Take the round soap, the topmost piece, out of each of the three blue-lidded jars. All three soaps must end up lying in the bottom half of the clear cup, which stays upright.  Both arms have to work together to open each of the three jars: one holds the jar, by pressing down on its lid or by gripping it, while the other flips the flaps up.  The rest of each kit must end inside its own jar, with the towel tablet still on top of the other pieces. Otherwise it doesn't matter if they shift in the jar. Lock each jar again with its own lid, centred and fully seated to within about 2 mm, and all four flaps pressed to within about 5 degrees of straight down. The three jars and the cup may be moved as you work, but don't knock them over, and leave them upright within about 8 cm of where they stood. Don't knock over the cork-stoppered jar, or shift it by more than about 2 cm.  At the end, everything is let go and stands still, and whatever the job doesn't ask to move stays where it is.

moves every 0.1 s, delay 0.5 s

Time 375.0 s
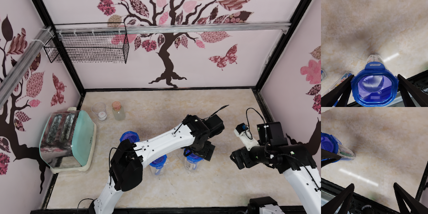C550 R573677337480587545591500540084 L532690346511597520588500453091

L501497501
L501497501
L501497500
L501497501
L501497501501500499487
L501497500501500499487
L501497500501500499490
L501498501501500499490
L501498500501501499490
L500498500
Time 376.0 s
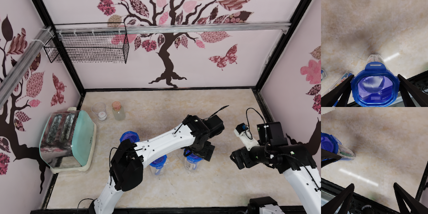C550 R573677337480587545591500540083 L531690346510597520588500453090

L500498500
L499498500
hold
hold
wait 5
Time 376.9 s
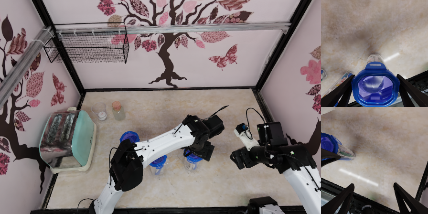C550 R573677337480587545591500540083 L531690345510597520588501452088

hold
L494492497498500503490
L489485493497500505490
L492475498498501503490
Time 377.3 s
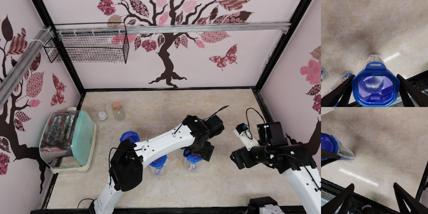C550 R573677337480587545591500540083 L531690345510597520588501452088

L499470504499501500490
L504472515501502496490
L503481523502502495490
L493496527
L488503528
L483504530498503499490
L480504530498504498490
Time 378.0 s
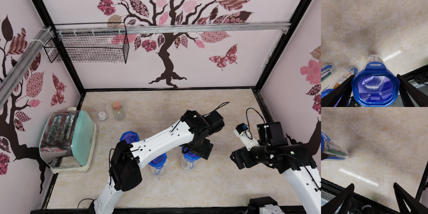C550 R573677337480587545591500540083 L529681345508598520587503451088

L475504529498504497490
L472501529499504496490
L471492529500504494490
L470486530502504492490
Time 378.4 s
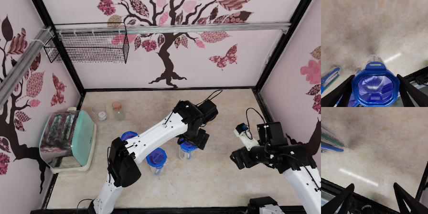C550 R573677337480587545591500540083 L524677353509597522587503451088

L469485530503504492490
L467488528502504493490
L467490527502504493490
L468492526502503493490
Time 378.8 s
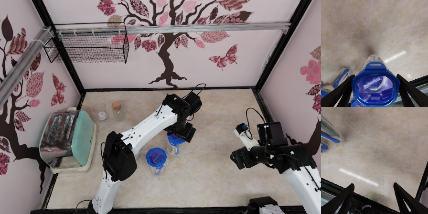C550 R573677337480587545591500540083 L511682363504598518587505450088

L470492524502503493490
L472490523502503493490
L476489522503503493490
L478490520503502493490
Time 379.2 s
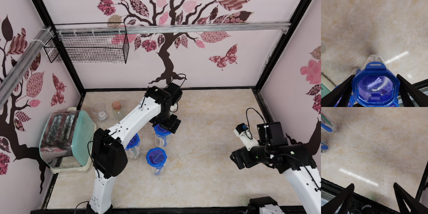C550 R573677337480587545591500540083 L496681373505598518587505451088

L485489520504502493490
L490489520505501492490
L498490521506501492490
L504493522508501491490
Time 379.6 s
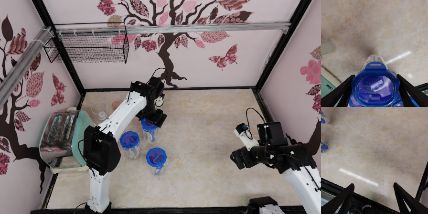C550 R573677337480587545591500540083 L482681380504598517588504452088

L509501518507501492490
L511510513505501492490
L510515505502501493490
L508514501501501494490
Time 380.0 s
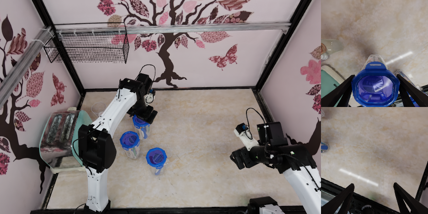C550 R573677337480587545591500540083 L472681384504598517588504453088

L509502504503501493490
L510492507505501493490
L511490509505500493490
L510490508504500493490
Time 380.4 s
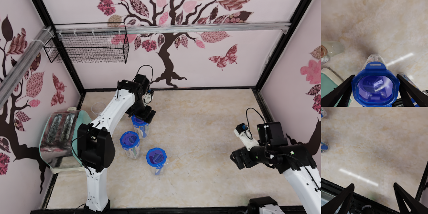C550 R573677337480587545591500540083 L471685386505598518588504453088

L510491507504500493490
L510491507504500493490
L509491506504500494490
L506492505503500496490
